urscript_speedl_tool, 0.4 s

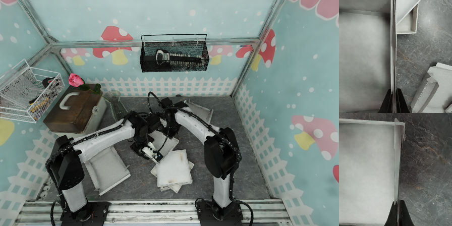R -1 685 395, -13 99 10, 57 0 82, 3. L -129 686 293, -2 100 -5, -62 -6 -78, 4. Camera 796, 0 78 62, 100 0 0

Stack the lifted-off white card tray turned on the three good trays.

speedl(in_tool([-0.123, -0.047, -0.018, -0.01, 0.02, 0.01]), a=5) # right
rq_move(255) # right
speedl(in_tool([0.124, 0.038, 0.005, 0.01, -0.02, 0.00]), a=5) # left
rq_move(255) # left
